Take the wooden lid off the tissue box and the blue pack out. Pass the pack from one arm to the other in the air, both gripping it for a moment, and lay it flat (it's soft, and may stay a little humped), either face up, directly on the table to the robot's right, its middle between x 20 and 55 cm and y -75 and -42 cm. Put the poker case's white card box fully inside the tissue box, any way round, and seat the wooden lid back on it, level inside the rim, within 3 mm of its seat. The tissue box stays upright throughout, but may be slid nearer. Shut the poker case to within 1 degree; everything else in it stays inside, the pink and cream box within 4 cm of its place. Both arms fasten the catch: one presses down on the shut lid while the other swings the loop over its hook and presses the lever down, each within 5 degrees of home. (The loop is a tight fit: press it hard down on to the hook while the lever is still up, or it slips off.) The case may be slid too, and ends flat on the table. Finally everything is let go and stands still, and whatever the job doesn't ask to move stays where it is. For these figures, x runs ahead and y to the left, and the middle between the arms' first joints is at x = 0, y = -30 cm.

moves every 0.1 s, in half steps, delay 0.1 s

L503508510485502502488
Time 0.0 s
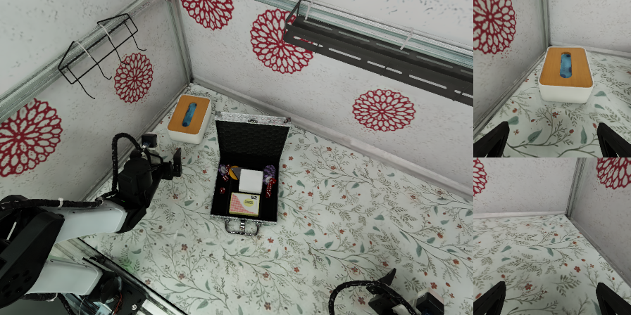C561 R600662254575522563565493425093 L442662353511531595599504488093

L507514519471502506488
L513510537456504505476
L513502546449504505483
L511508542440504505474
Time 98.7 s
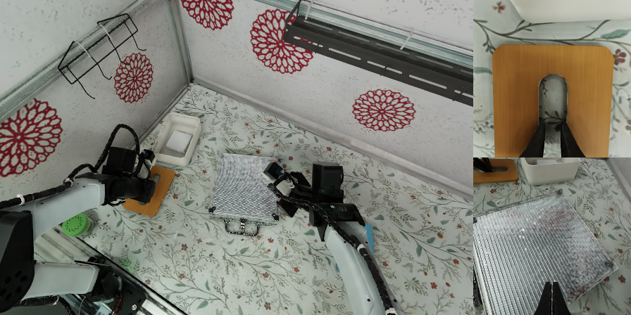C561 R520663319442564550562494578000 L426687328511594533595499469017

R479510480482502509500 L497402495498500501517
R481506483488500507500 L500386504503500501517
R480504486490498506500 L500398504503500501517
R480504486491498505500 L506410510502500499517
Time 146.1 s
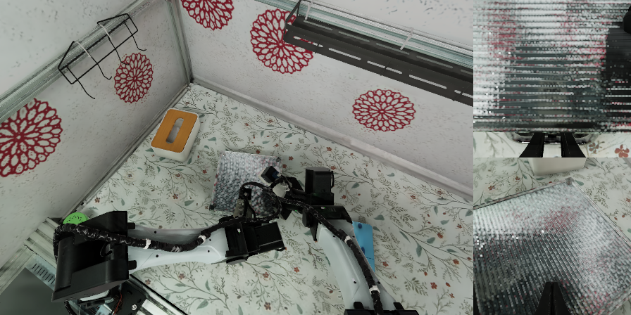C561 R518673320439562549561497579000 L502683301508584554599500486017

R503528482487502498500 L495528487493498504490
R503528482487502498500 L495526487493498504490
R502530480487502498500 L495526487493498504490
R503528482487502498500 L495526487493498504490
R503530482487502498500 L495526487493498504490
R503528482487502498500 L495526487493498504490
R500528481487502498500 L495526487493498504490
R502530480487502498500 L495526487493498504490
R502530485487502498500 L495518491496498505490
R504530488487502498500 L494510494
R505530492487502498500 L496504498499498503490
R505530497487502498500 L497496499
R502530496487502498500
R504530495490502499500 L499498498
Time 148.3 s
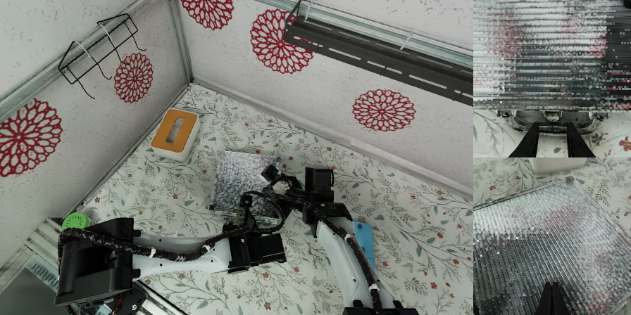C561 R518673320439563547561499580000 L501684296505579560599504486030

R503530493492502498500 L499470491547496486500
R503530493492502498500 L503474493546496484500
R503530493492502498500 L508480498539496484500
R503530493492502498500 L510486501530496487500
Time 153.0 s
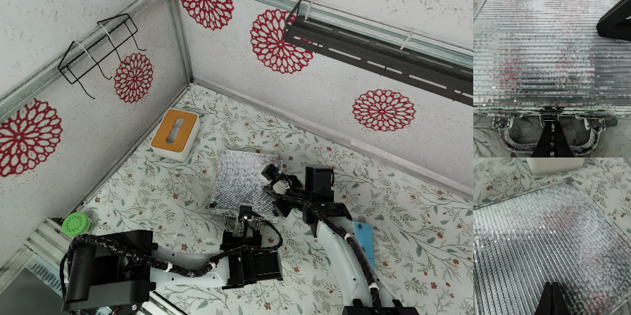C561 R518673321439563549561498579000 L503684301511559580599502485004

R503530486489502497500 L492526510493498500500
R503530486489502497500 L491526508493498500500
R502530485487502498500 L491522496494498501500
R501530483488500500500 L488520484494498501500
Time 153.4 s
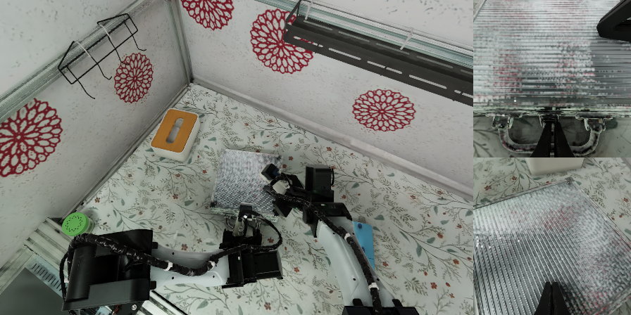C561 R519673321439563549561497579000 L503684301511559580599501485004

R501530483488500500500 L486512473497498502500
R501530483488500500500 L487504463500498500500
R500530484488500500500 L484490454509498499508
R499530482488500500500 L486474445518500499508
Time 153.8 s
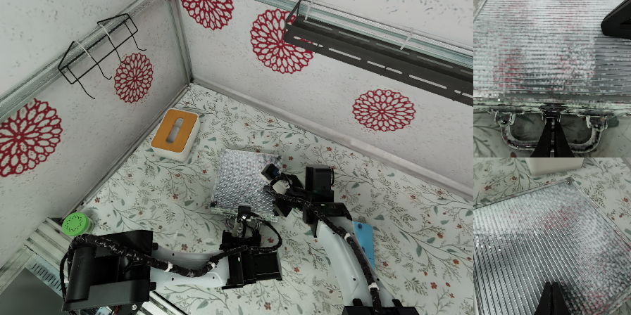C561 R519673321439563549561497579000 L502684299510559580599501487007

R500530484488500500500 L484460449527498498523
R500530484488500500500 L484452458530498496519
R501530483487500498500 L487460475523496496510
R501530483488500500500 L493468488518496494500
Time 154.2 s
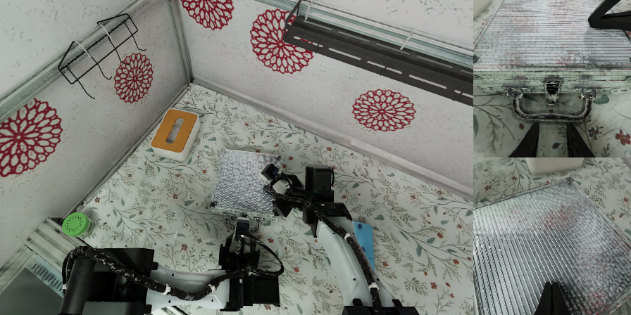C561 R519673321439563549561497579000 L500681292511551585599503486030

R501530483488500500500 L497474495511496496500
R501530483488500500500 L501478495509498495500
R500530484488500500500 L503482493505500497500
R500530484488500500500 L503484493
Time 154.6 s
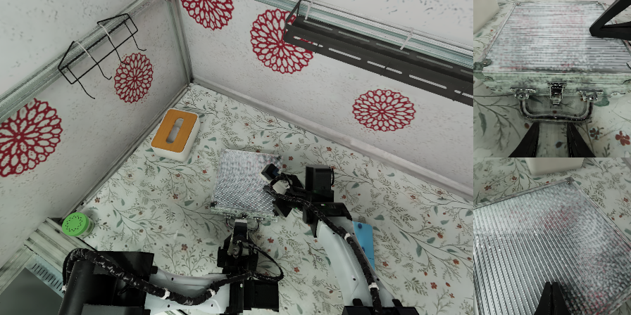C561 R519673321439563549561497579000 L500679292510548587599502488030

R500530484488500500500 L503486493
R501530483488500500500 L503488493
R501530483488500500500 L502492496
R500530484488500500500 L502494499
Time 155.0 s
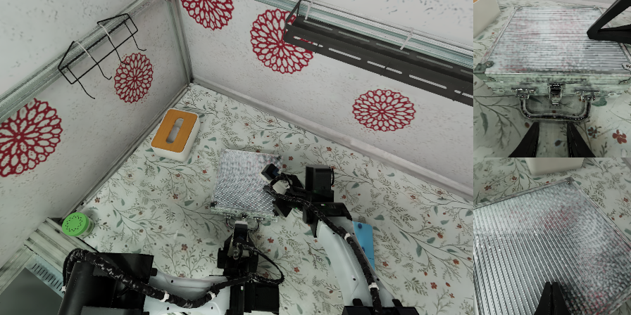C561 R519673321439563549561497579000 L500678291510547588599502487030

R499530482488500500500 L502496499
R500530484488500500500
R501530483488500500500
R501530483487500498500
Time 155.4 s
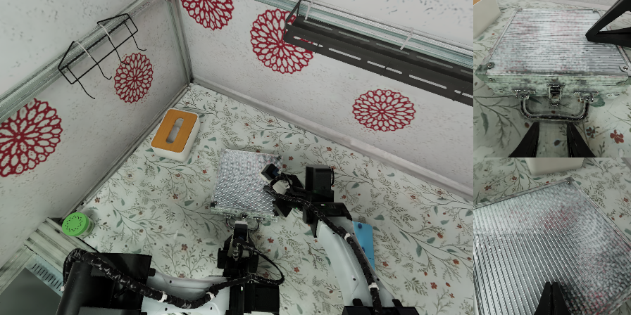C561 R519673321439563549561497579000 L500677291511547588599501487029

R500530484488500500500
R502530487488500500500 L501506506494500501494
R505530492488500500500 L503512512485500502494
R503530493488500500500 L504518519474502504487
R502530492488500500500 L507524524465502504491
R502530492490502499500 L508530525462504506488
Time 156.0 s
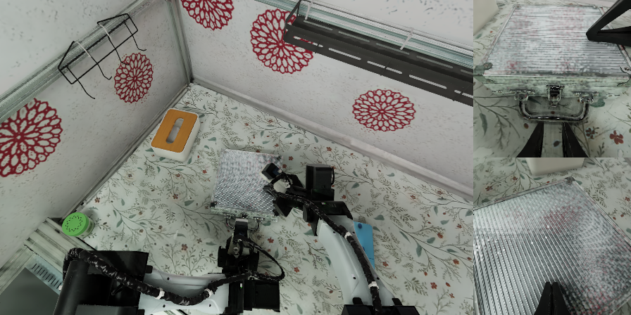C561 R519673322439563548561499579000 L500678294510554584599501488014

R502530492492502498500 L509534523460506507493
R502530492492502498500 L511536514465508507495
R505530492492502498500 L513532511470508504500
R505530492492502498500 L513530506478508502500
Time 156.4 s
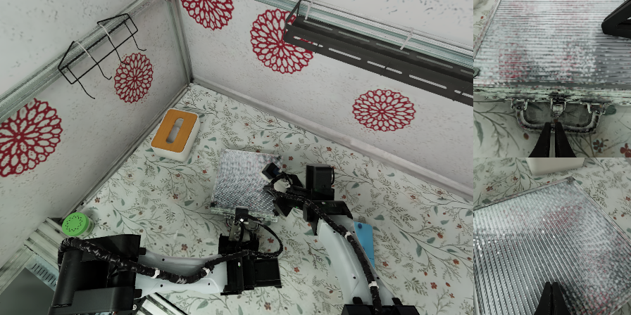C561 R519673322439563548561499579000 L500681297508564576599502488004

R505530492492502498500 L513528506484506500500
R503530493492502498500 L510524506490504499500
R502530492492502498500 L508520505490504499500
R502530492492502498500 L505520504493504500500
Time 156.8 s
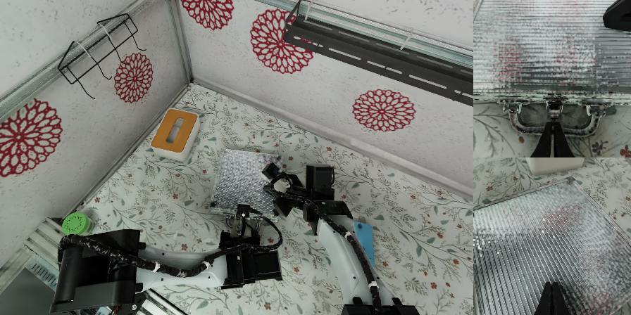C561 R519673322439563548561499579000 L501682298510567574599501486004

R505530492492502498500 L502520503492502502500
R505530492492502498500 L501520502494502501500
R505530492492502498500 L499522505492502502500
R502530492492502498500 L498524508495502503500
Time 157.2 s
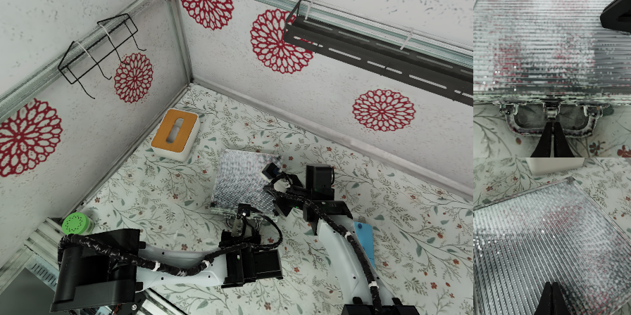C561 R519673322439563548561499579000 L502682299511568573599500485004

R503530493492502498500 L495526508
R505530492492502498500 L494528506
R505530492492502498500 L490532506499502505500
R505530492492502498500 L488536507501500506500
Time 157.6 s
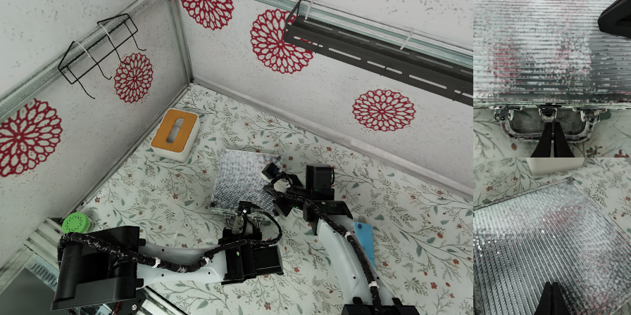C561 R519673322439563548561499579000 L503683300512568573599498485004

R502530492492502498500 L487534505501500506500
R502530492492502498500 L489530504500500507500
R503530493492502498500 L489524504500500507500
R505530492492502498500 L489522504500500507500
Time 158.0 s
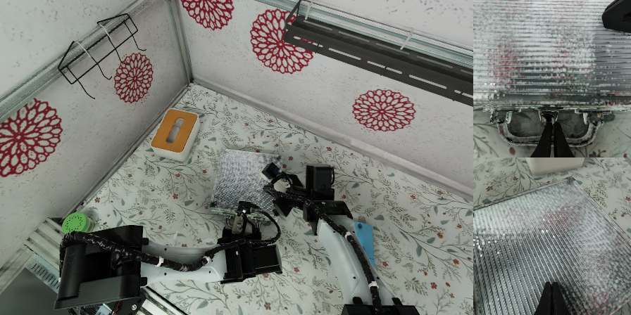C561 R519673322439563548561499579000 L503684300512568573599498485004

R505530492492502498500 L488522503500500507500
R505530492492502498500 L489524502500500507500
R503530493492502498500 L488522500500500507500
R502530492492502498500 L491516501
